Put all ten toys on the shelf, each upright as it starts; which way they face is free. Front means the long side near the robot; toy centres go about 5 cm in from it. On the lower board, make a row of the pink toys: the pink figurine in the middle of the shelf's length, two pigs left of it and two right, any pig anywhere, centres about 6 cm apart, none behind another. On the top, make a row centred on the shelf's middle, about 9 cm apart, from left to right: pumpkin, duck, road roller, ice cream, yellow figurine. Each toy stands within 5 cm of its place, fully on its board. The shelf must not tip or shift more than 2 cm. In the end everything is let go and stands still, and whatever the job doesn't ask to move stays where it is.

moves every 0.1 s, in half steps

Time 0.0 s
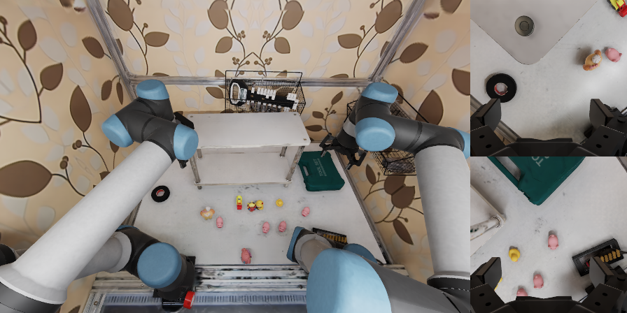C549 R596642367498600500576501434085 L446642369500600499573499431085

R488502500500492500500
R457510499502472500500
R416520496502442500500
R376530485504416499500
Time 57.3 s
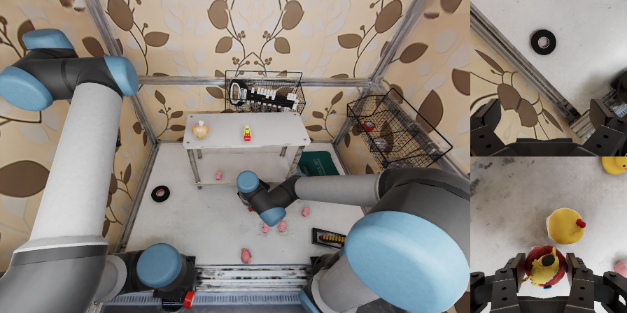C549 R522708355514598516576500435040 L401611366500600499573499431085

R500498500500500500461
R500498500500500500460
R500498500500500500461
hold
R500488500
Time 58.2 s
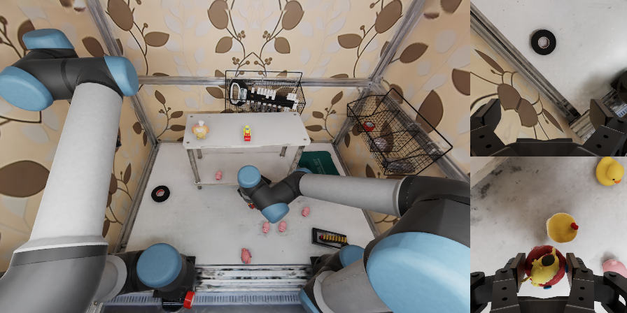C549 R522698355513598517580500440040 L401611366500600499573499431085

R513388518502472500490
R519380525502468500490
R519382527502470500490
R521382529502470500490
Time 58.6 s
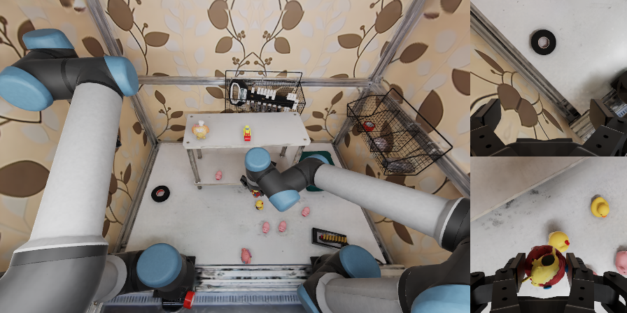C549 R526677359510598520590500457040 L401611366500600499573499431085

R522382531502470500490
R522382533502468500490
R522384533504470499490
R522384533504470499490
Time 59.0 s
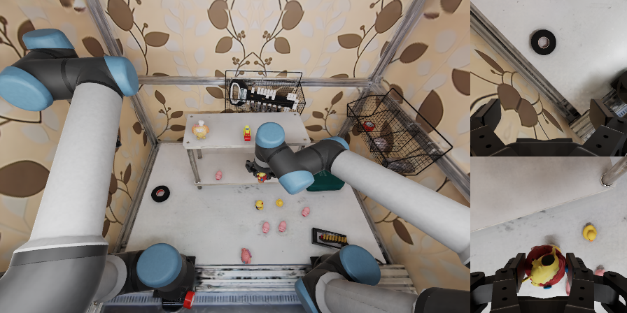C549 R530656364506597523597500475040 L401611366500600499573499431085

R522384533502470500490
R520384535502468500490
R520384535502470502490
R520384535502470502490
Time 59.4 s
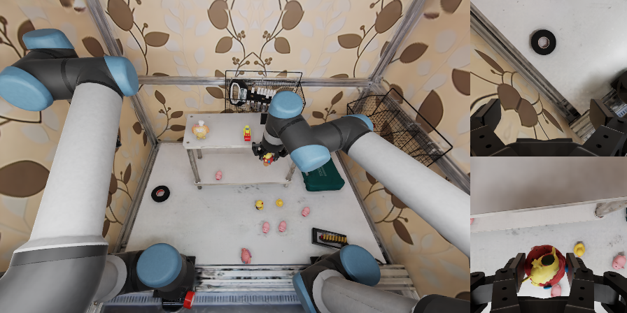C549 R533638370502597524600500493040 L401611366500600499573499431085

R520384535502470500490
R516394532502472500490
R513404530502474500490
R507444519502486500490
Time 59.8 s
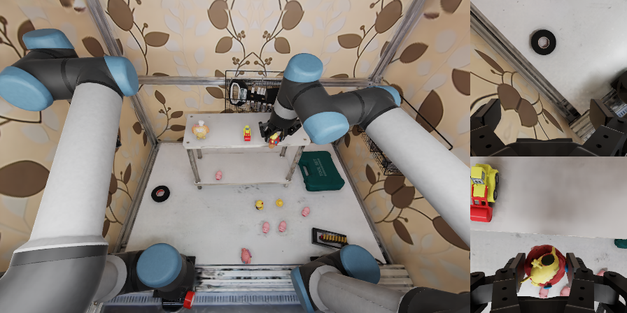C549 R536617376497597525599500512040 L401611366500600499573499431085

R504476510500494500490
hold
hold
hold
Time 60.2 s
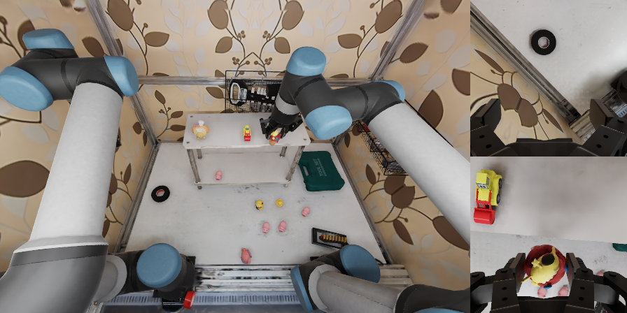C549 R536616376497597525599500513040 L401611366500600499573499431085

hold
R501506538498508500490
R501522609492522499490
R501534638490528500490
R501524591494520499490
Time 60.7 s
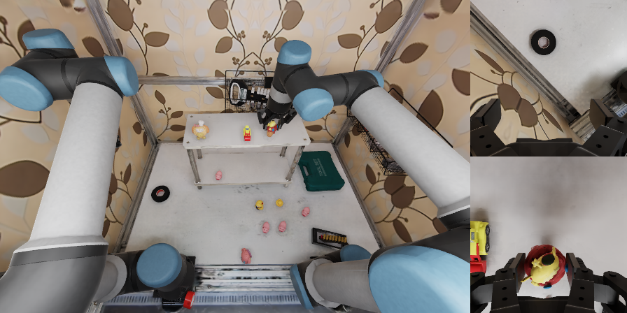C549 R536620393499598521600500501040 L401611366500600499573499431085

R502508526498506498490
hold
hold
hold
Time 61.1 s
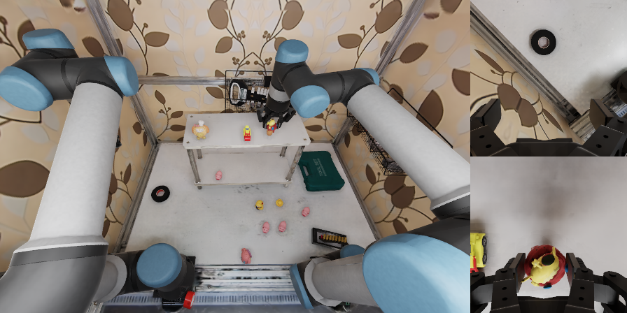C549 R537620395500598520600500500040 L401611366500600499573499431085

hold
R500500502
R500504502
R500506502
R500506500
R500506500
R500506500
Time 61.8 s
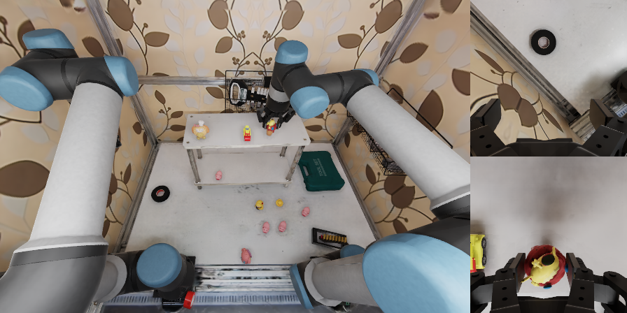C549 R536621395500598521600500500040 L401611366500600499573499431085

R500506498
R500508498
R500508498
R500508500
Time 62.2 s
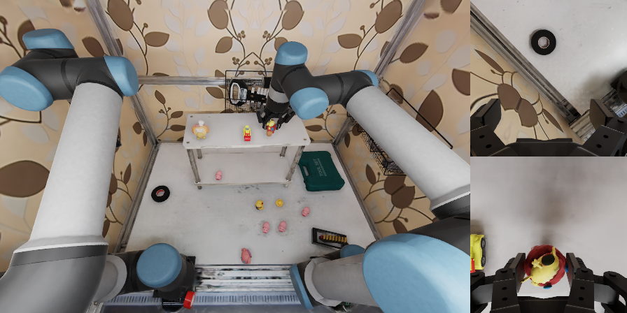C549 R536621395500598521600500500040 L401611366500600499573499431085

R500506498
R500508498
R500500500
hold
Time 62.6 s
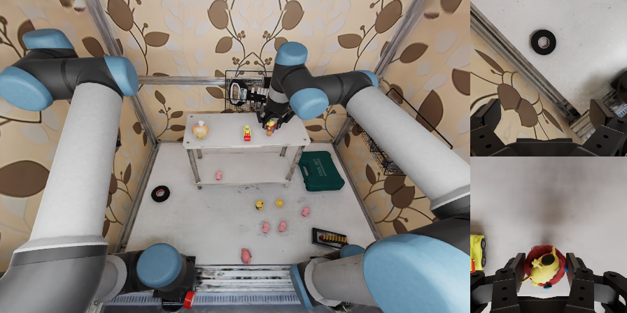C549 R536621395500598521600500500040 L401611366500600499573499431085

hold
R500506498
R500504498
hold
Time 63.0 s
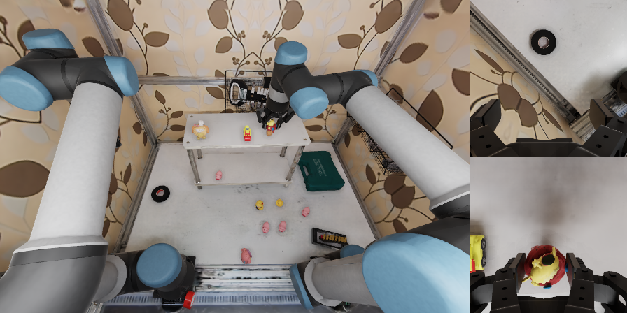C549 R536621395500598521600500500040 L401611366500600499573499431085

hold
hold
R500502500500500500525
R500500500500500500525
R500494498500500500525
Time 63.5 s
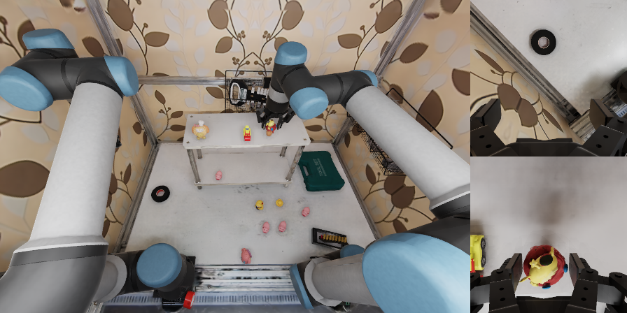C549 R536621395500598520600500500052 L401611366500600499573499431085

R499488496500500500518
R499470484502502502506
R498454474
R493436448504506501500
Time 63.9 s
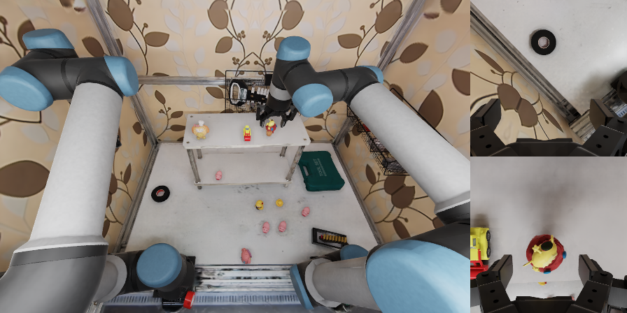C549 R536616392500598521600500499064 L401611366500600499573499431085

R490430433502508500500
R493432424504508499500
R498440429504506499500
R501464457
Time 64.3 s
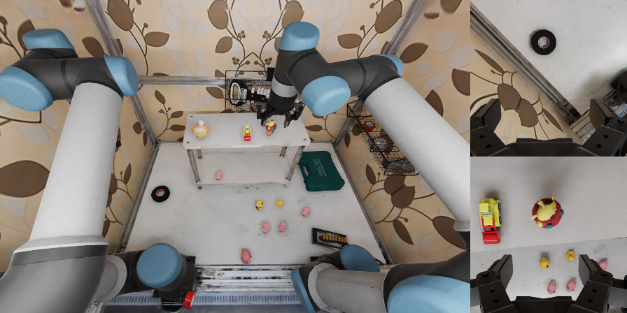C549 R535606379502597522600500494064 L401611366500600499573499431085

R501482482
R500494500
R500494500
R500496500
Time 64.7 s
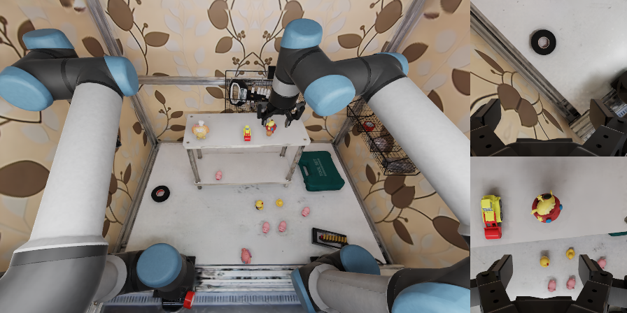C549 R535604378502597523600500494064 L401611366500600499573499431085

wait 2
R500506498500502500500
R503530491502508498500
R505562483504518497500
R509592472507526495500
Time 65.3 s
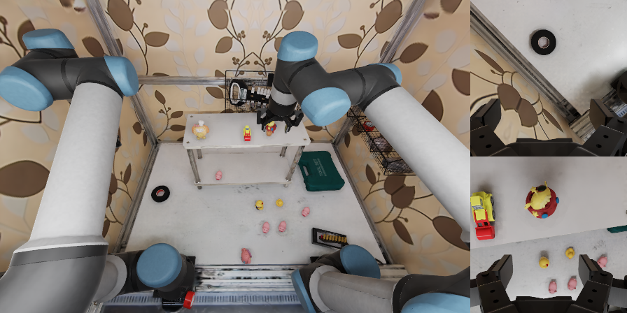C549 R536611376505597524599499487064 L401611366500600499573499431085

R512614461509532494500
R518630452513534494500
R523638445513536496500
R528636440515534495500
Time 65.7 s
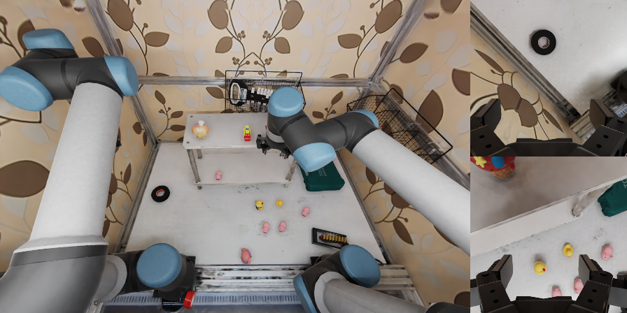C549 R539635368514594530594497465064 L401611366500600499573499431085

R530628438516532497500
R531610442516528497500
R526586453512522500500
R517554471508514499500
